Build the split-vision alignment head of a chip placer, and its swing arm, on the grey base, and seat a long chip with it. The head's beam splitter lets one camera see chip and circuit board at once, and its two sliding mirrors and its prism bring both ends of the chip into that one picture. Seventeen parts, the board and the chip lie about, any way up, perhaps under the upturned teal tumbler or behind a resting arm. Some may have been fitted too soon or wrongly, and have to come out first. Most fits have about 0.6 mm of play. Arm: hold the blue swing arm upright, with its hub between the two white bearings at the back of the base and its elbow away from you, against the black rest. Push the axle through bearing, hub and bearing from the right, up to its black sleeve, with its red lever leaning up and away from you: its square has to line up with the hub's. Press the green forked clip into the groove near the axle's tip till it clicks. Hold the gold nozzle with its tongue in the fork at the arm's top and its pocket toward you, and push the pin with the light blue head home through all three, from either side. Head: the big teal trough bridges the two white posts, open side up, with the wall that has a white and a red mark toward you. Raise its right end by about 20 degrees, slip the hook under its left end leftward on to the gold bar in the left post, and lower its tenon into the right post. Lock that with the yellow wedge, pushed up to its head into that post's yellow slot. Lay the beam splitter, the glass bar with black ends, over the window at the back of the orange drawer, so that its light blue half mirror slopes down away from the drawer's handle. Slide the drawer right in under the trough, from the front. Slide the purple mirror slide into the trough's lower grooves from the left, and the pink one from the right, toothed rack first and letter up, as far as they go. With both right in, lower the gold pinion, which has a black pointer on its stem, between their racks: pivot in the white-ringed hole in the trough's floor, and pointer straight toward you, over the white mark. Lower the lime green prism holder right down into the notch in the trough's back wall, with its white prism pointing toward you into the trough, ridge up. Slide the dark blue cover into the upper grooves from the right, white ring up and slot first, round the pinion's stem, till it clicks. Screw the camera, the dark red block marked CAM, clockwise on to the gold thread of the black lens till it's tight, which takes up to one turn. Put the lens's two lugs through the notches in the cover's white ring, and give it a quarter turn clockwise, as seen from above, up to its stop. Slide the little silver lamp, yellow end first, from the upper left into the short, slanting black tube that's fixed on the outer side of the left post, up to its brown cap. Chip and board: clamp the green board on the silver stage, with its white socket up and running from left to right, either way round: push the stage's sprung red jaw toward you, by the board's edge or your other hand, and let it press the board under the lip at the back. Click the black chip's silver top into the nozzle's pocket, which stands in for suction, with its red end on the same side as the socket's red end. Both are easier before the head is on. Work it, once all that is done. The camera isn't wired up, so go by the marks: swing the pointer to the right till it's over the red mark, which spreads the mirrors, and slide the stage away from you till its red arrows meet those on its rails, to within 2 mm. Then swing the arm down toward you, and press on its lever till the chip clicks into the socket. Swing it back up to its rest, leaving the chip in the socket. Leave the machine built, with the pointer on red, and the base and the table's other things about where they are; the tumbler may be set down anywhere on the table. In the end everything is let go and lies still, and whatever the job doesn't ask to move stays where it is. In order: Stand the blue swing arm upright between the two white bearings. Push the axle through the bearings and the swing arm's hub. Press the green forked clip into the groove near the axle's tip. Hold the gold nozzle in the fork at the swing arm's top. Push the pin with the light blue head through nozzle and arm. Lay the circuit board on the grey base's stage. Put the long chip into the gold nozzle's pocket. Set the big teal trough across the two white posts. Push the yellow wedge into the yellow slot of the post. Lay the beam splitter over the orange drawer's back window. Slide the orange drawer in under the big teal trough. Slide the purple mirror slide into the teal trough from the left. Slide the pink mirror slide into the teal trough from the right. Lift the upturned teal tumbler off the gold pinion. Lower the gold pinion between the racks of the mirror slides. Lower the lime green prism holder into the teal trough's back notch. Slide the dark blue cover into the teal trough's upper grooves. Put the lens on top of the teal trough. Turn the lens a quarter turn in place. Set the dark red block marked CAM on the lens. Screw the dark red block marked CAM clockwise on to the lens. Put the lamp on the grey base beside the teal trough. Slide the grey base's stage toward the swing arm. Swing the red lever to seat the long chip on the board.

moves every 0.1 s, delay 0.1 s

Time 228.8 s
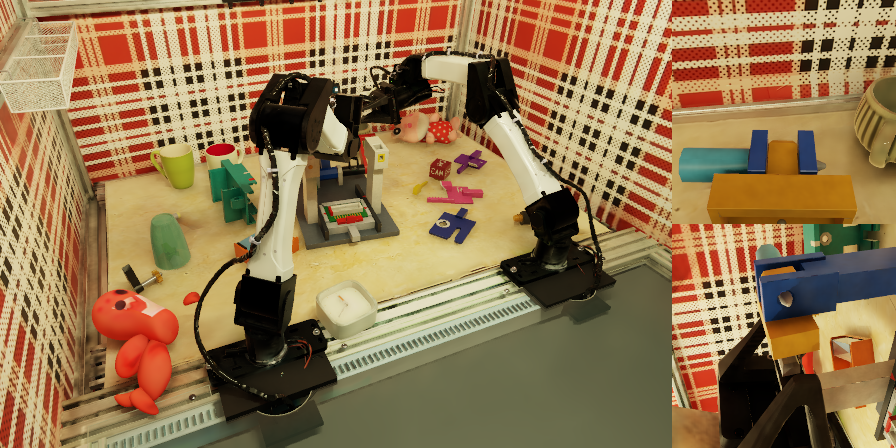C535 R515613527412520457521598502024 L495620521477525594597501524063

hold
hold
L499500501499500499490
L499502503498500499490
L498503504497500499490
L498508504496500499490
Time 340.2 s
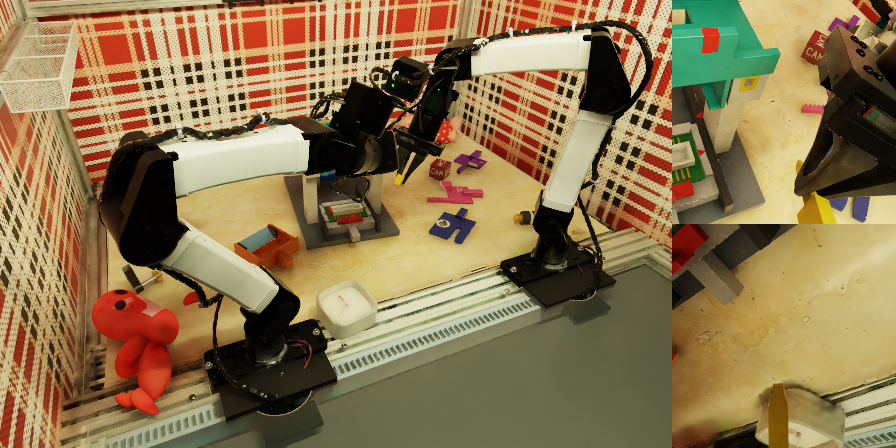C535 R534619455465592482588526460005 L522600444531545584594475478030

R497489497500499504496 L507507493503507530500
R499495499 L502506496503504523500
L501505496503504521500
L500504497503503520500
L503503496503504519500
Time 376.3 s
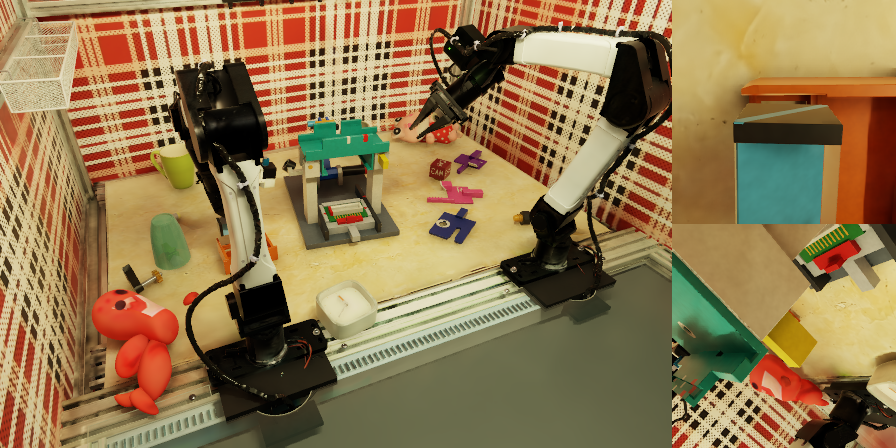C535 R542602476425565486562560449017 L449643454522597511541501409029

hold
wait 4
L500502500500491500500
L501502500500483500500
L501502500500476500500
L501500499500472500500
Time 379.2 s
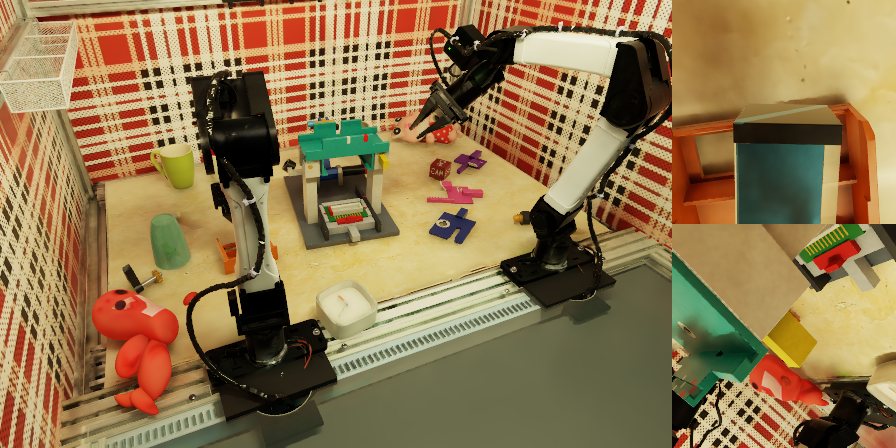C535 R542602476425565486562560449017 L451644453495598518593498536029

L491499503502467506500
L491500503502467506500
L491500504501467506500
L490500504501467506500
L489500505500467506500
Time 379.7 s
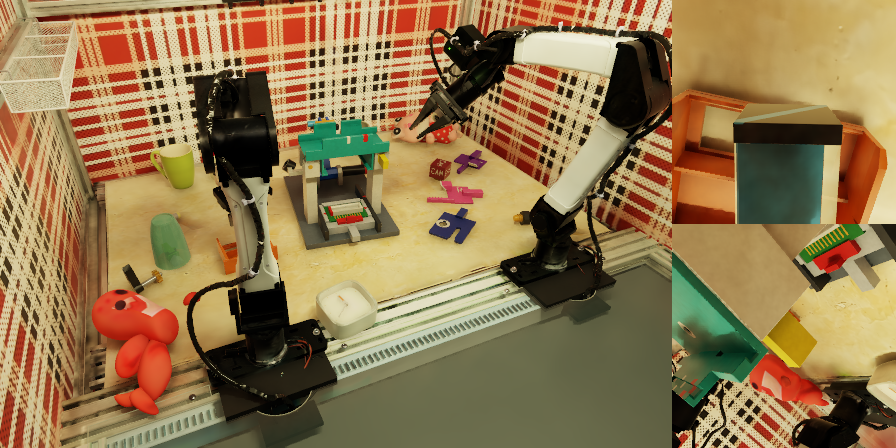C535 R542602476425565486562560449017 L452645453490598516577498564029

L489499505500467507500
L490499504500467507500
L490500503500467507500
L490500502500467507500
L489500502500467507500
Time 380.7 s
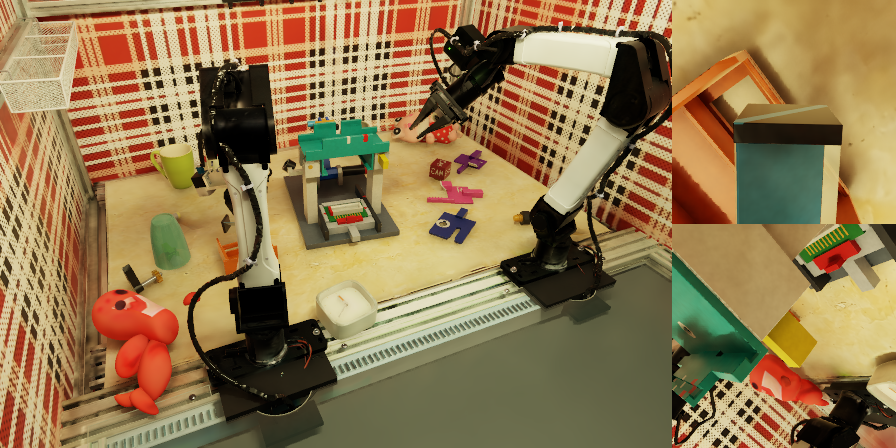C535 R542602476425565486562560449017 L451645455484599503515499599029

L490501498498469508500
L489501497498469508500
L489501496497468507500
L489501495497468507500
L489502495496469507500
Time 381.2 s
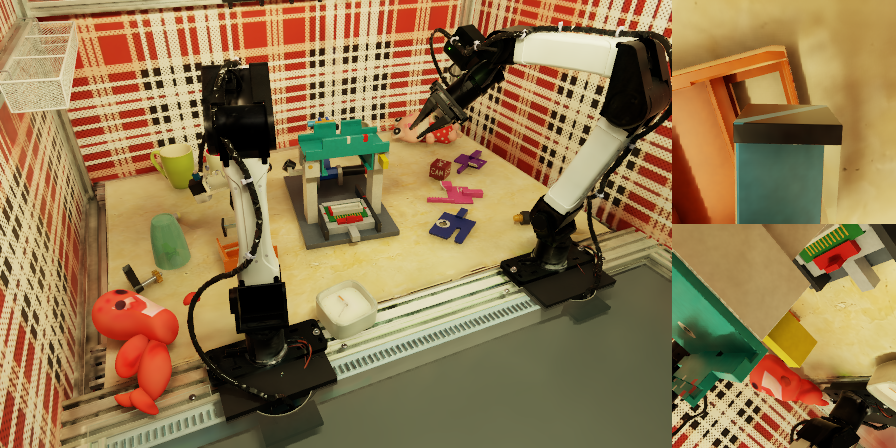C535 R542602476425565486562560449017 L451645457484599496475500597029

L491502493496477507500
L491502493496485507500
L491501492496492507500
L491501493496495506500
L491501494496497506500
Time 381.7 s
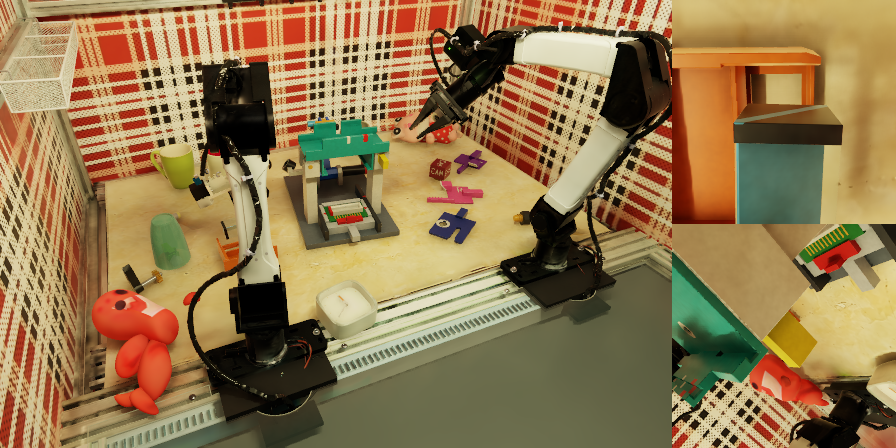C535 R542602476425565486562560449017 L451646457484598492458500591029

L491501494496498506500
L491501495497499506500
L493500496497500505500
L495499498498500504500
L497500498
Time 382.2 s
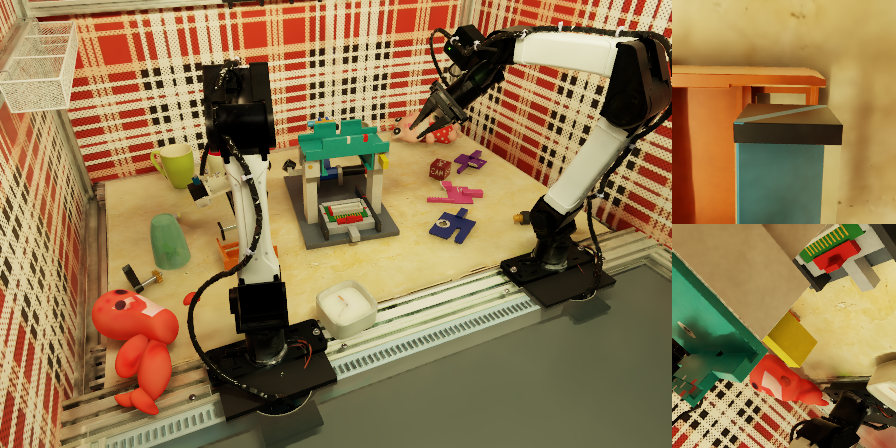C535 R542602476425565486562560449017 L449646455480597489456501590029

hold
hold
hold
hold
L502502499498501504500
L502505498495501508500
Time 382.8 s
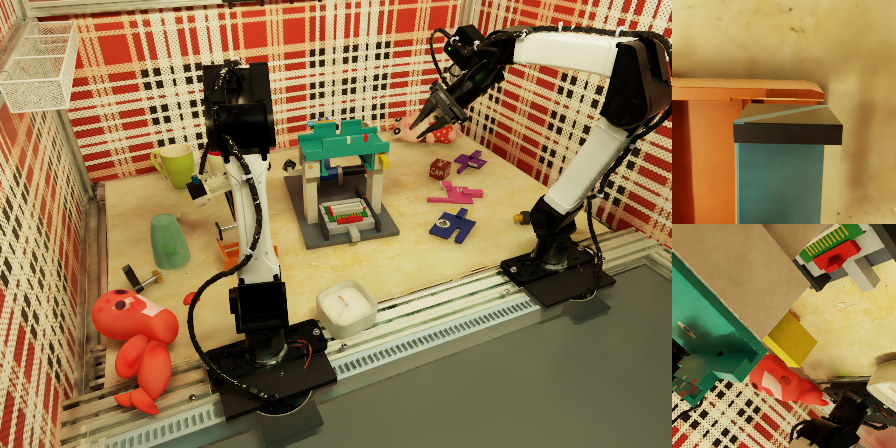C535 R542602476425565486562560449017 L448646455478597488456501590029

L501508498495500508500
L501510498496500505500
L499506499499499503500
L500502500
L501502500
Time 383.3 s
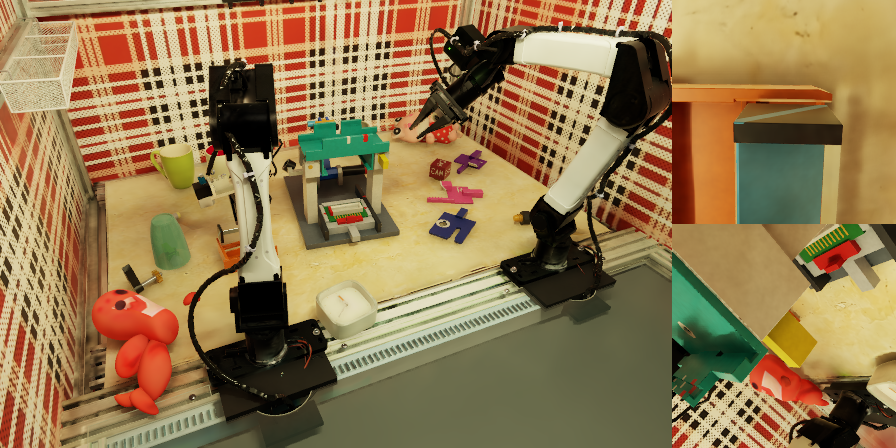C535 R542602476425565486562560449017 L449648455472595485457502590029

L502502501
L500503500501500498500
L499504500502500496500
L499506500503500494500
L500507499504500492500
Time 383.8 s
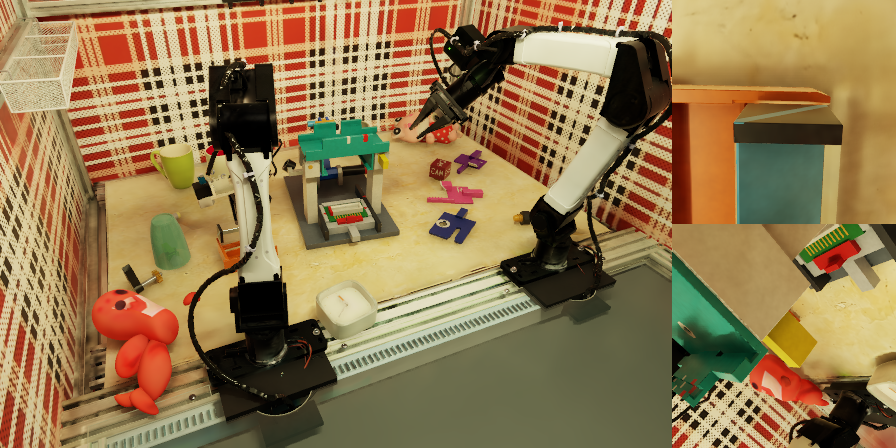C535 R542602476425565486562560449017 L449648455472595485456501590029

L501508498504501493500
L503508499503501494500
L505509500503501494500
L505511500502501495500
L506511500502501495500
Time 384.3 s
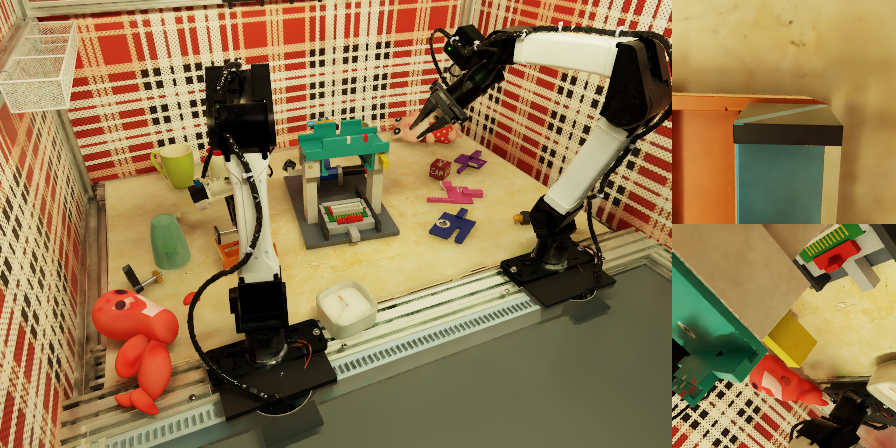C535 R542602476425565486562560449017 L447649455474596486456501590029

L506511500502501495500
L505510500502501495500
L506510500502501495500
L505509500502501495500
L505509500502501495500
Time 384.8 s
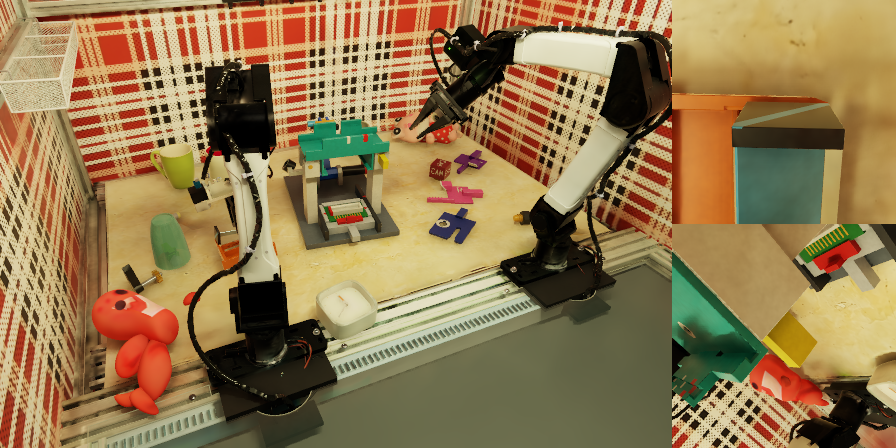C535 R542602476425565486562560449017 L447650455474596487456501590029

L505507500502500495500
L503503499501500497500
hold
hold
hold
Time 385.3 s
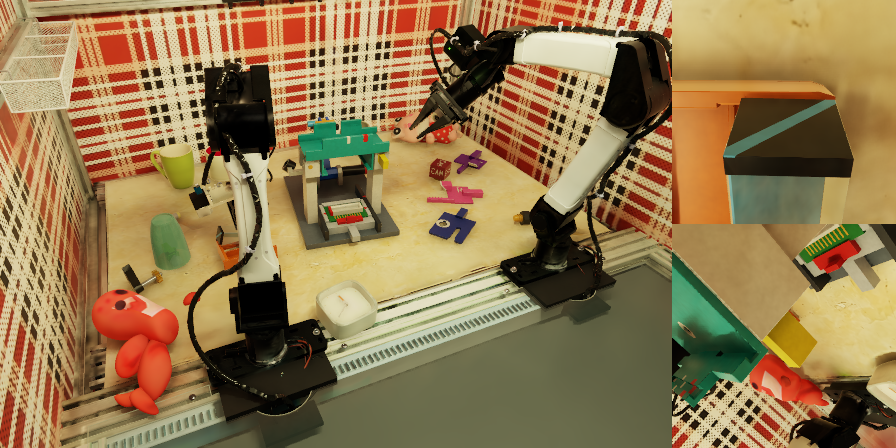C535 R542602476425565486562560449017 L449652455478597489457501590029

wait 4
L500499498
hold
hold
L499498499501499498500
L499496500502499496500
L498494500503500494500
L499494501504500493500
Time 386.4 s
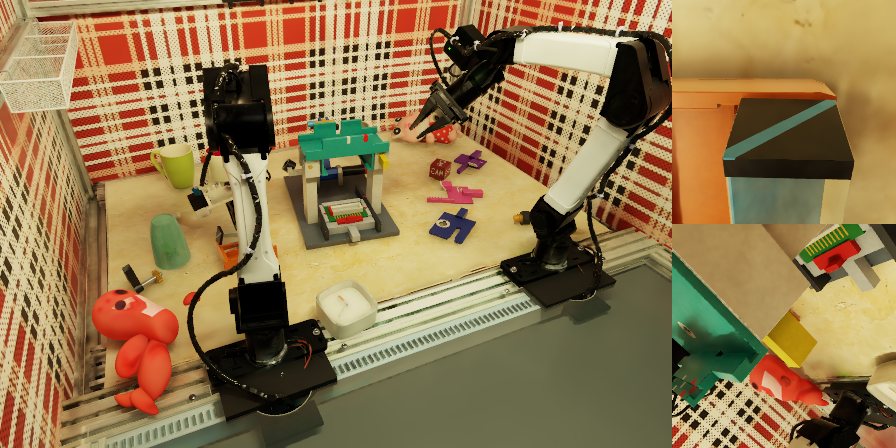C535 R542602476425565486562560449017 L448652455481598490456501590029

L500493500505501492500
L501492500506501491500
L504492502506502491500
L505493505507502492500
L505494507505502495500
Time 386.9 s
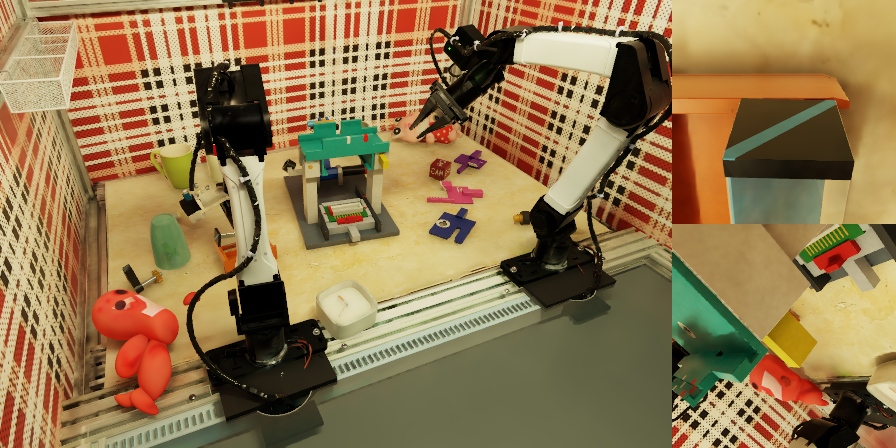C535 R542602476425565486562560449017 L448650453492599493454502589029

L504495507504502497500
L502496508504502499500
L501496507504502500500
L500495507503502500500
L499495507503501501500
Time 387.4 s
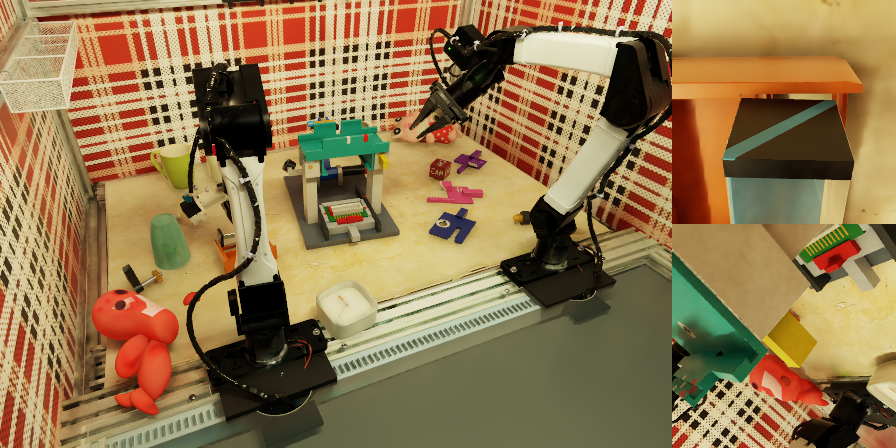C535 R542602476425565486562560449017 L450650453497600495456503590029

L498495507503501501500
L498495507503500502500
L498495507503500501500
L498496506
L498497505
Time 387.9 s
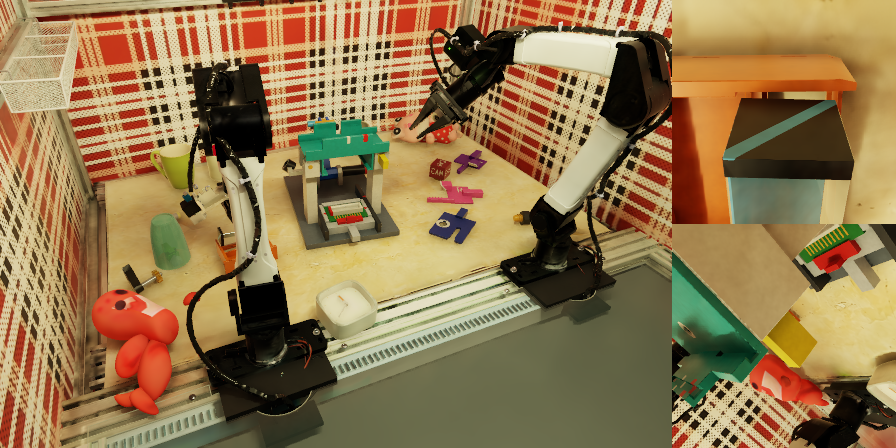C535 R542602476425565486562560449017 L449649454497600497456502590029

L499498503
hold
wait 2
L500501499502499497500
L499501498504498493500
L499503497505498490500
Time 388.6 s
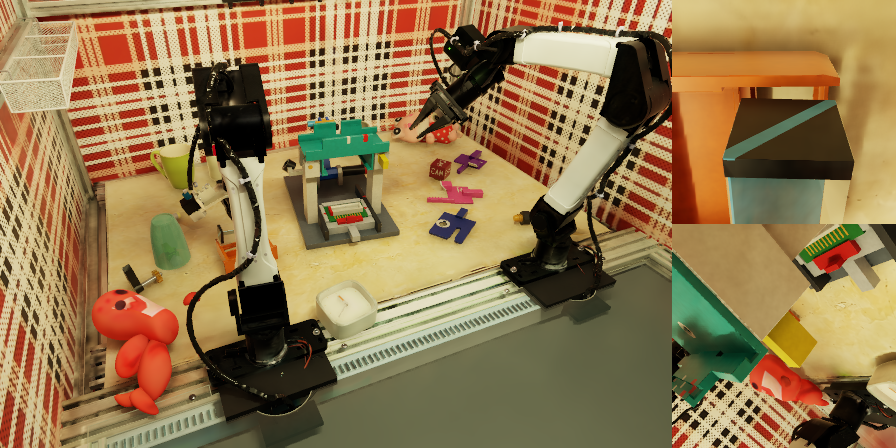C535 R542602476425565486562560449017 L449648455498600499456500590029

L499506495504499490500
L503511493502501492500
L505513494500501494500
L505513495499501496500
L504513495499501497500
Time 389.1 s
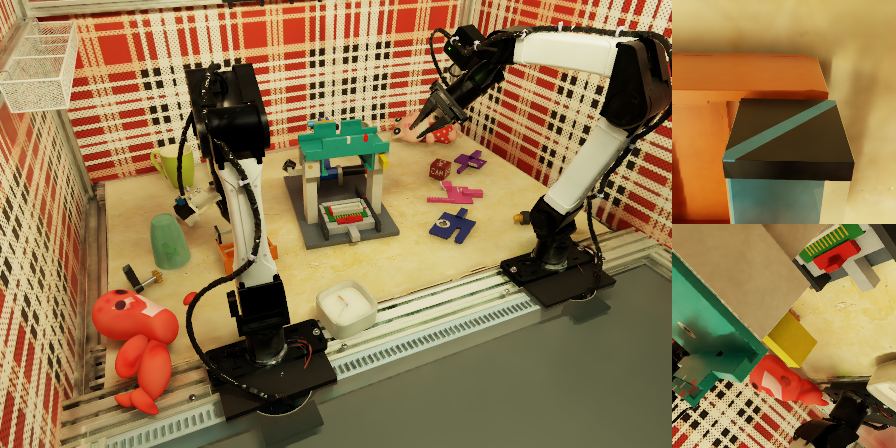C535 R542602476425565486562560449017 L448648455504600504454498589029

L503513494499500497500
L503513494498500497500
L503514494498500497500
L503514494498500497500
L503514494498500497500
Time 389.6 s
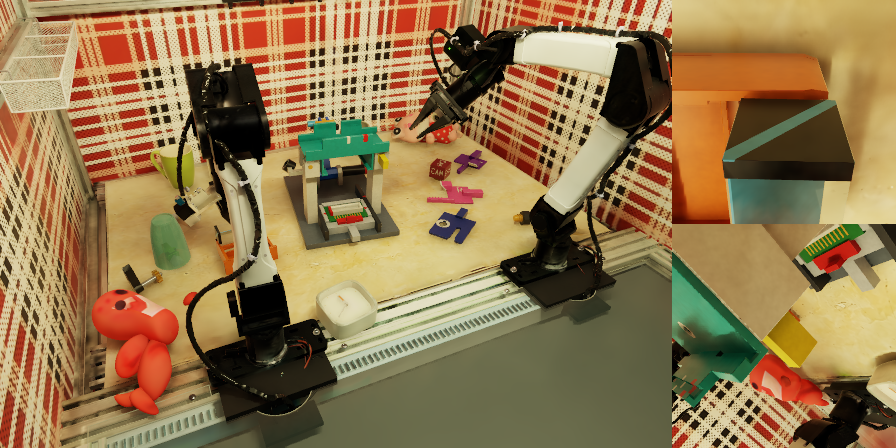C535 R542602476425565486562560449017 L448648455504600505454497589029

L503512494498500497500
L502509494497500498500
L501508494497500499500
L501506494496500499500
L501506494496500499500
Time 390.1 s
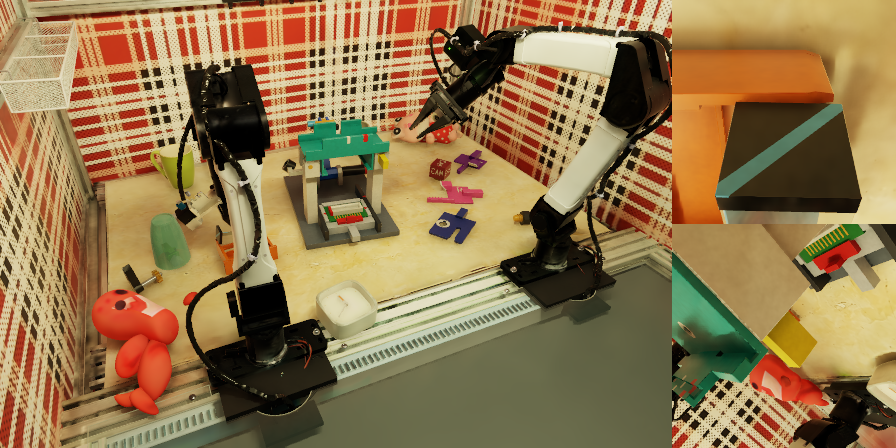C535 R542602476425565486562560449017 L448650456507600507455497589029

L501505494496500499500
L501503494497499499500
L501501494
L501501495
L501501495
L501501495
L501501495
L501501495
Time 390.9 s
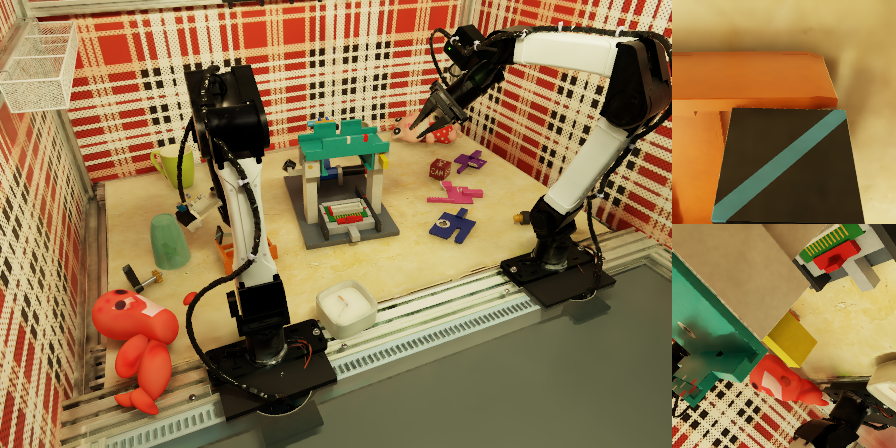C535 R542602476425565486562560449017 L448651455507600506455498589029

L501500496
L501500496
L501500496
L501500496
L501500496
L501500496
L501500496
hold
L498497507503501501500
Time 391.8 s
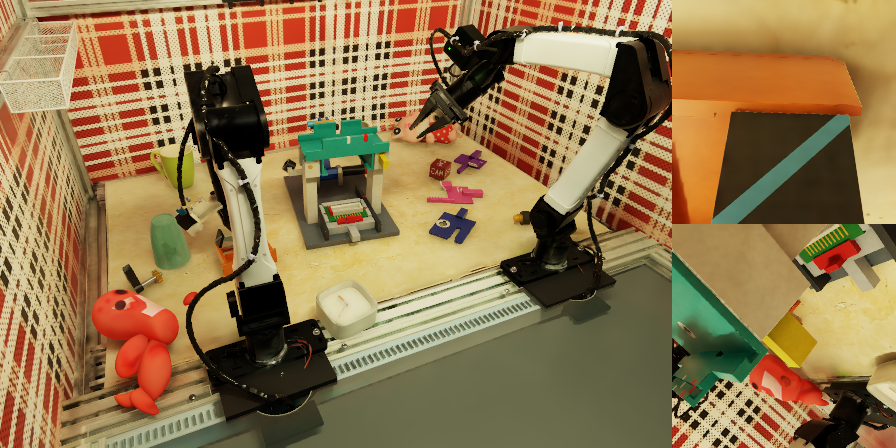C535 R542602476425565486562560449017 L449652452509600501454503589030

L498497508503501502500
L498497508503501501500
L498497508503501501516
L498497508503501501516
L497497509503501502511
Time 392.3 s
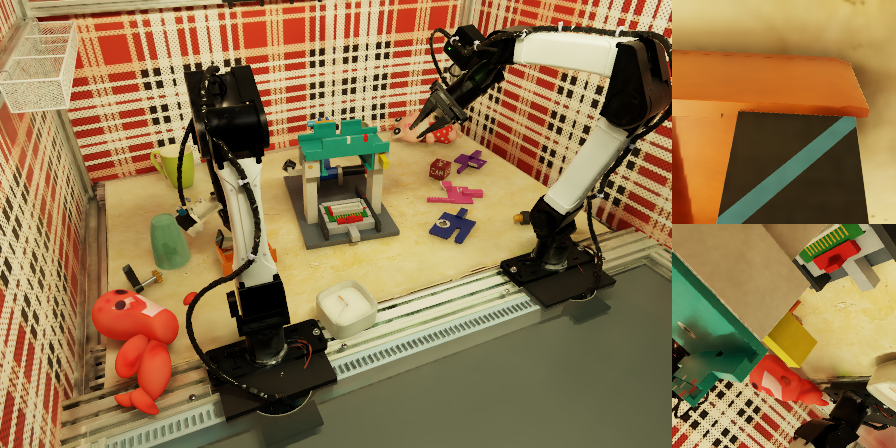C535 R542602476425565486562560449017 L449652452509600500454504589039

L497497511504501502500
L497497511504501502500
L497497510504501502500
L498498508504501501500
L499499506
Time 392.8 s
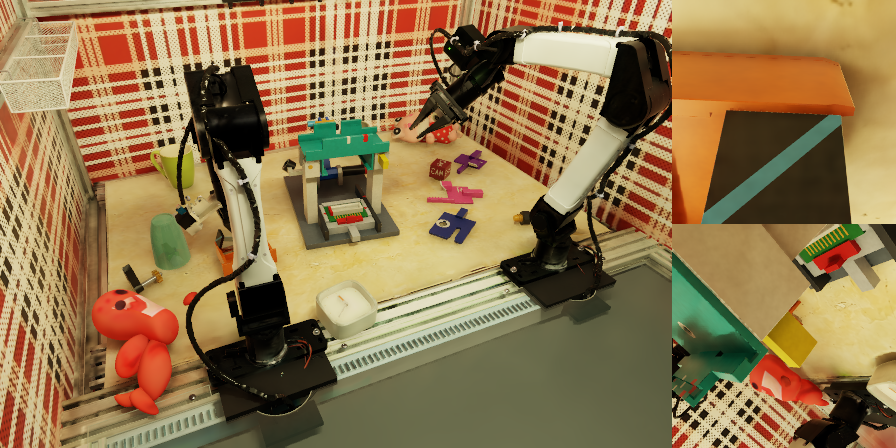C535 R542602476425565486562560449017 L449652453508600502454502589045

L499499503
hold
hold
hold
hold
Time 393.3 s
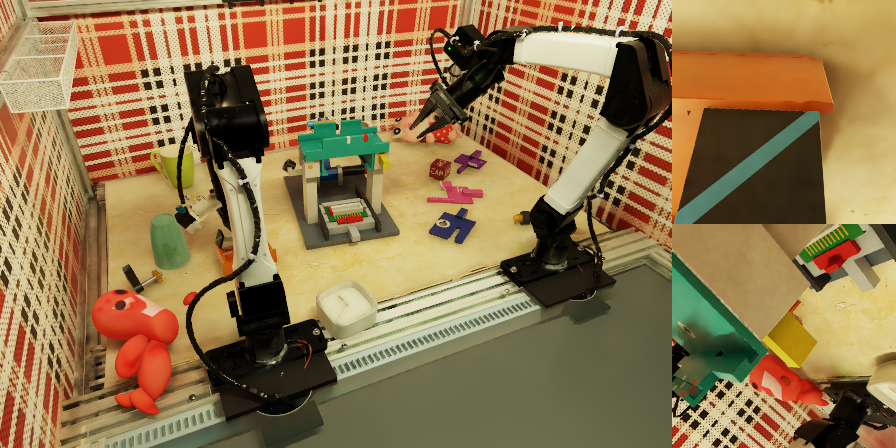C535 R542602476425565486562560449017 L448652454507600503454500589045

hold
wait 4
L501500500496500506500
L502500499492500512500
L499501497489499518500
L496503494487498521500
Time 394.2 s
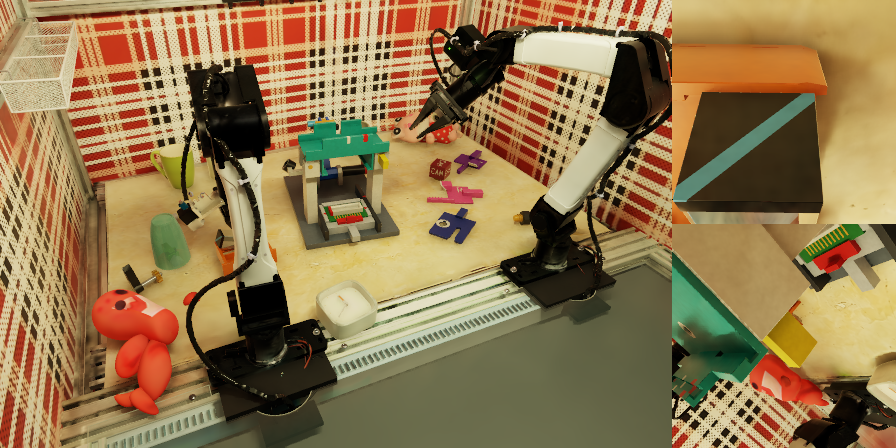C535 R542602476425565486562560449017 L450651455500600501458500591045

L491506491485496523500
L489505489484495524500
L489504488484495525500
L488503487484495525500
L489501487488496519500
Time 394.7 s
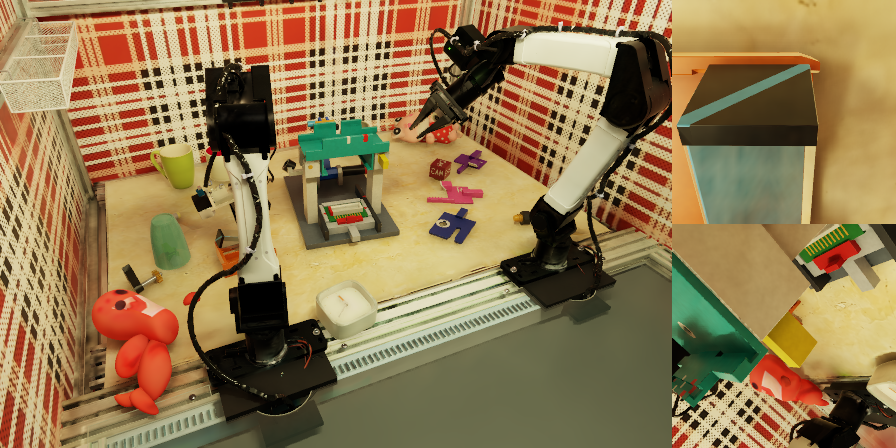C535 R542602476425565486562560449017 L450653455475596487457501590045

L489499487491496513500
L490498488494496509500
L492498490494497506500
L493499491495498505500
L494500491495499504500
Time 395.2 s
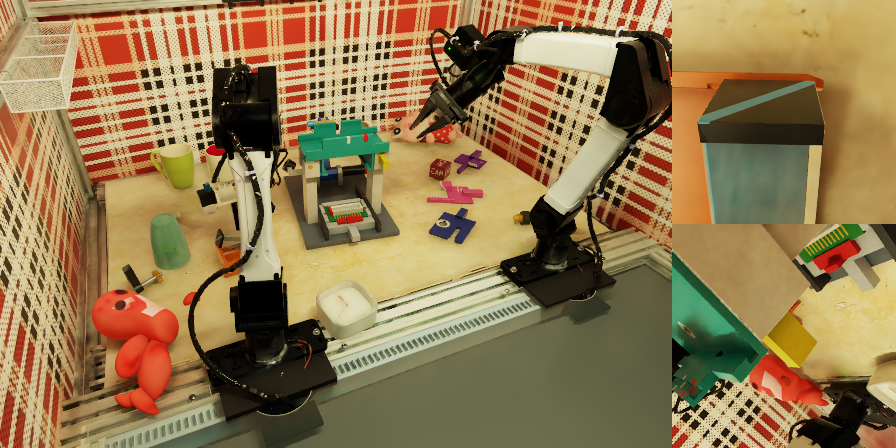C535 R542602476425565486562560449017 L449652454467593483455501589045

L496501491495499503500
L498502493496499502500
L499502496
hold
hold
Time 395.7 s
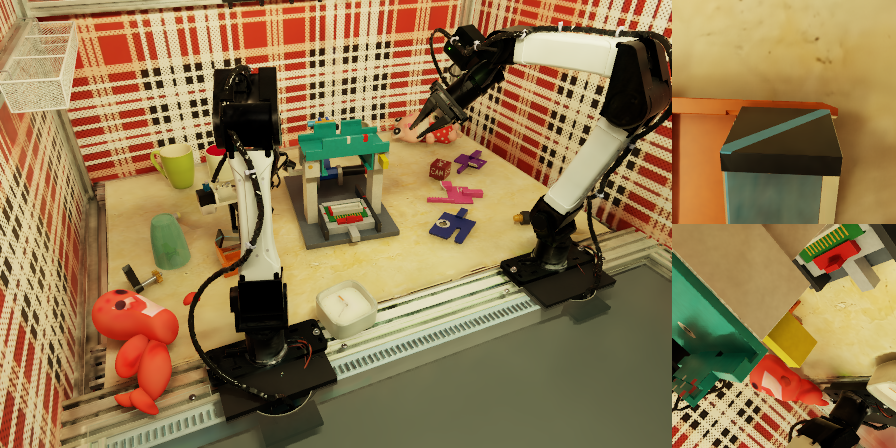C535 R542602476425565486562560449017 L448653452465591478454503589045

hold
hold
L500500501501500500495
L499500500501500500495
L499500500501500500492
L499500500501500500492
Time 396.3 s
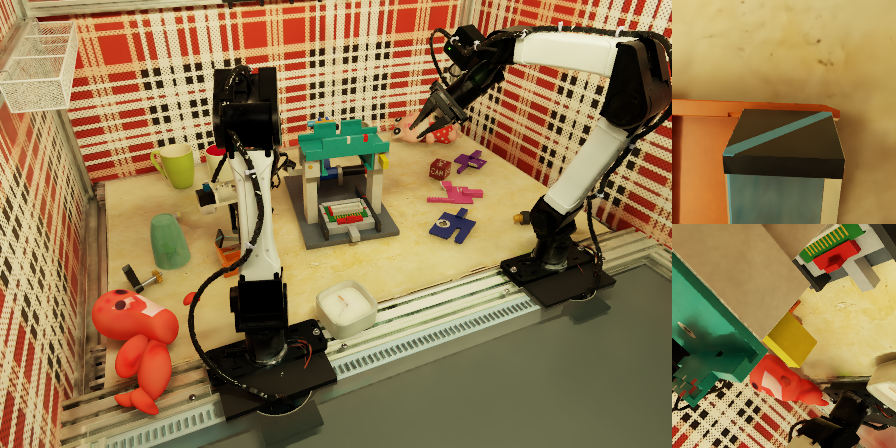C535 R542602476425565486562560449017 L448653452464591478454503589040

L499500500501500500492
L499500500501500500492
L499500500501500500492
L499500500501500500492
L499500501501500500495
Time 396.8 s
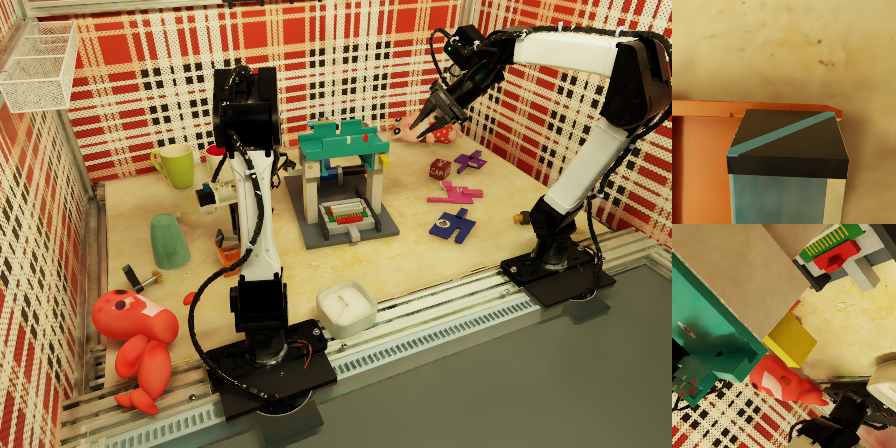C535 R542602476425565486562560449017 L448653452464591478454503589030

L500498500503501498495
L500497499505501497506
L501495499506501494500
L502493500507502491500
L504492501507502489500
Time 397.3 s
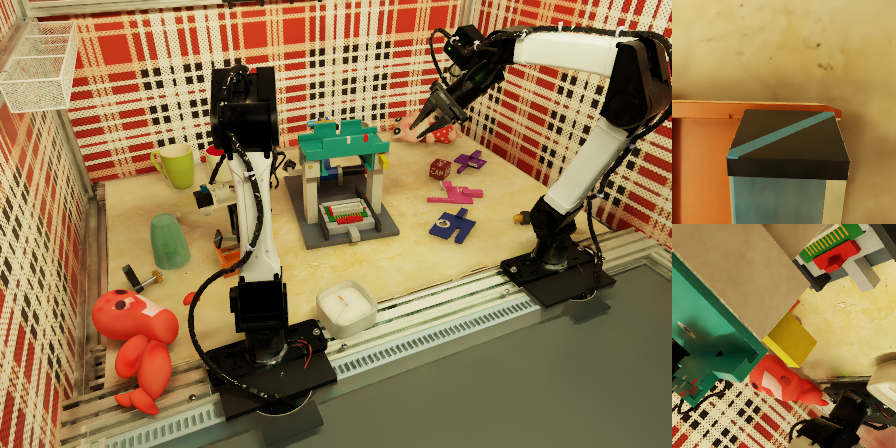C535 R542602476425565486562560449017 L447652451466592482454501589030

L505490501508502487500
L507490502508502486500
L508491503508502485500
L509492504506503488500
L508494505505503492500
